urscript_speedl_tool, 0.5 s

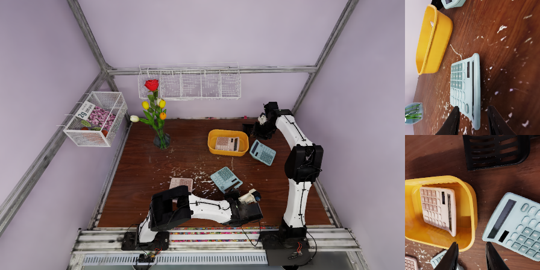R 292 751 611, -29 92 26, 92 34 -18, 34. L 149 815 312, 12 59 80, 37 72 -59, 36. Camera 886, 0 77 64, 100 0 0

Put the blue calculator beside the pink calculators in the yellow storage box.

speedl(in_tool([0.000, 0.001, 0.000, 0.00, 0.00, 0.00]), a=5) # right
rq_move(162) # right
speedl(in_tool([0.001, 0.009, 0.076, 0.01, 0.01, 0.03]), a=5) # left
rq_move(156) # left
